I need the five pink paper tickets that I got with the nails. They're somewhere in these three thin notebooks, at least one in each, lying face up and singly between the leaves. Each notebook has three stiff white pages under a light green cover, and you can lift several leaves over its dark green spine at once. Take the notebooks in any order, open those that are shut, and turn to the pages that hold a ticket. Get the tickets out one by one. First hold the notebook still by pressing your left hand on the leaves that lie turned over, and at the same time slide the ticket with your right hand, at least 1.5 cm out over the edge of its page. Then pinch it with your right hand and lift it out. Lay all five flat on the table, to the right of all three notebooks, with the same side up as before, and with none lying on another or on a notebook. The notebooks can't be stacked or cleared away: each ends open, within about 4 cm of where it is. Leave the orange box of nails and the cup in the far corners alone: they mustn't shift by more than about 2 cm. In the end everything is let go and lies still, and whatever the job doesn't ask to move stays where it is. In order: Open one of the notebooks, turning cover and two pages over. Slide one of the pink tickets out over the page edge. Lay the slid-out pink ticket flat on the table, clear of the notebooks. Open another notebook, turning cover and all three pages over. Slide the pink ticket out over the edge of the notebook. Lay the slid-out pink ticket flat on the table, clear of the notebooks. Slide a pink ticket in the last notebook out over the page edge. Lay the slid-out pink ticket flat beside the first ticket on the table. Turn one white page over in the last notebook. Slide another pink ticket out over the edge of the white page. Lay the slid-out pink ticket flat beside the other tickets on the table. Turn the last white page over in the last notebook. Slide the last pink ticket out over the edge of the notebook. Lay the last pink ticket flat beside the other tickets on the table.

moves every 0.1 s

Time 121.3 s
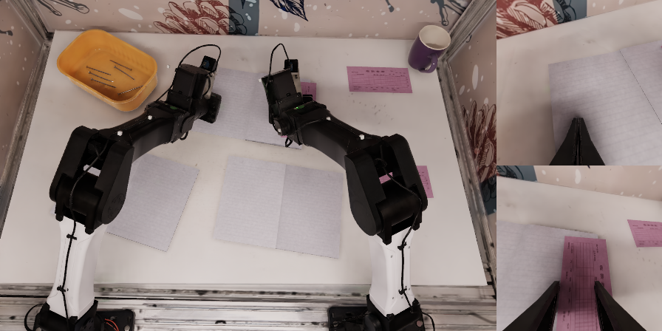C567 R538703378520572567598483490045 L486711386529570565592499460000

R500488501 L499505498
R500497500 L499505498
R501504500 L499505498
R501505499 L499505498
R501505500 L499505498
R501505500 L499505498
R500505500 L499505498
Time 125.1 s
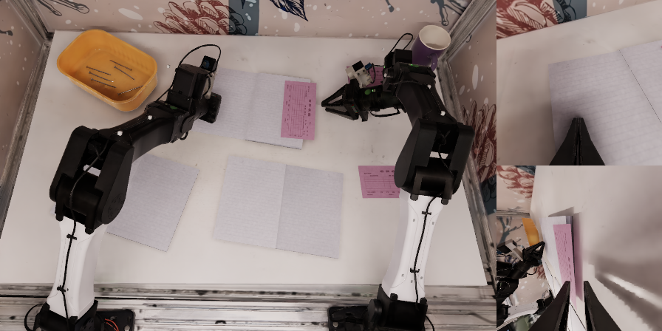C567 R559706377422560518559580488017 L486711386529570565592499460000

R487508495497498504500 L499505498
R487508494497498504500 L499505498
R488507493496498504500 L499505498
R489507493496499504500 L499505498
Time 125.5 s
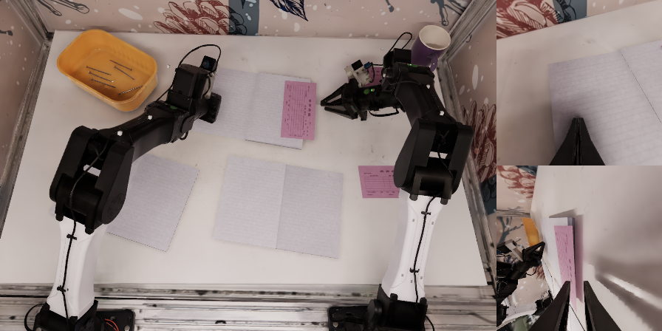C567 R558706378422560519559580490017 L486711386529570565592499460000

R489507492496499504500 L499505498
R489507492496499504500 L499505498
R491505494497498504500 L499505498
R494501497498499503500 L499505498
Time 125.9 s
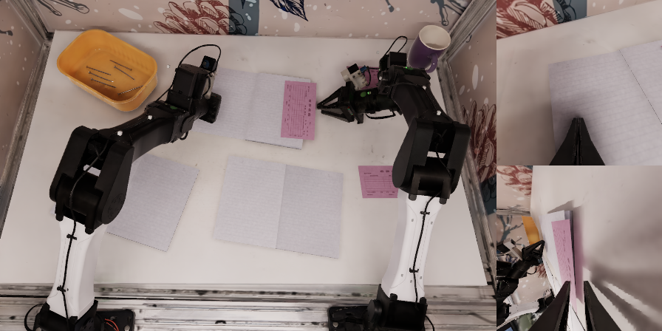C567 R556707376420558516557581488017 L486711386529570565592499460000

R497501498 L499505498
L499505498
L499505498
L499505498
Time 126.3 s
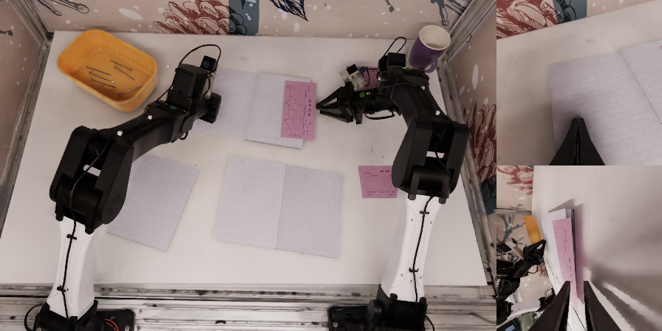C567 R555707376419557516556582488017 L486711386529570565592499460000

L499505498
L499505498
L499505498
L499505498
L499505498
R497501500 L499505498
R494503499 L499505498
R491503499 L499505498
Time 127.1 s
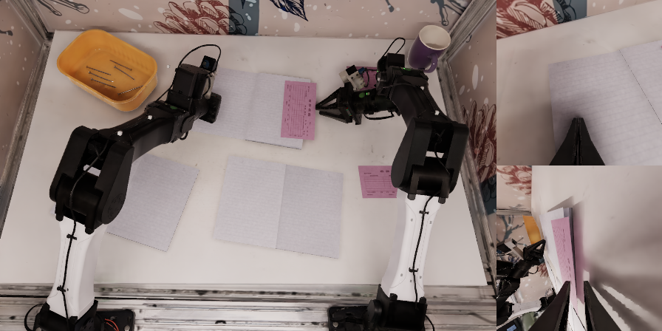C567 R555708375419557515555582486017 L486711386529570565592499460000

R489502499 L499505498
R490499500 L499505498
R492496502 L499505498
R493496503 L499505498
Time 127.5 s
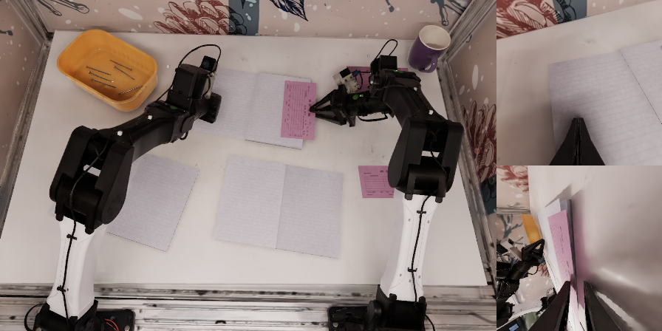C567 R551709375418556514554583485016 L486711386529570565592499460000

R494496502503500498500 L499505498
R495495502503500498490 L499505498
R497495501502500498490 L499505498
R499490501502500497495 L499505498
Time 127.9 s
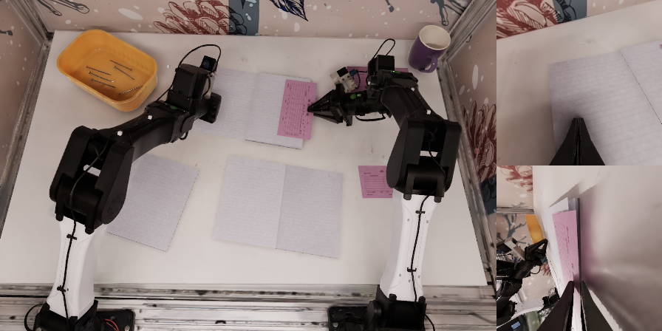C567 R549709375417554514552584487007 L486711386529570565592499460000

R501489500502501495500 L499505498
R500482501502501495500 L499500498
R500475501502501495500 L499495498
R501468501502501495507 L499488498
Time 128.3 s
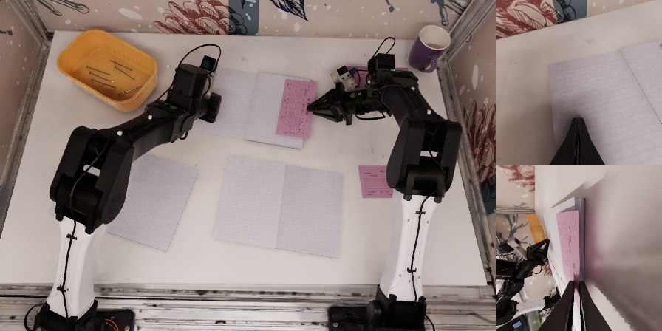C567 R549707375417553514552584486005 L486711386529570565592499460000

R502462502502500495500 L499482498
R503457502503500495490 L499475498
R504455501504500495495 L499469499
R505465499503501495500 L500469499
